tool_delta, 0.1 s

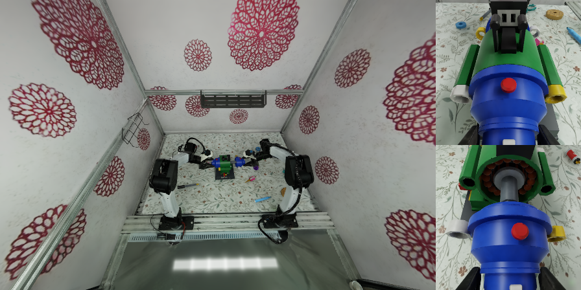R 190 772 500, -82 57 1, -6 -11 99, 51. L -41 768 486, 90 42 5, 5 0 -100, 51. Camera 878, 0 76 65, 100 0 0

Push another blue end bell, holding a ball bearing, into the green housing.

R506499499498499498459 L500500500500500500459
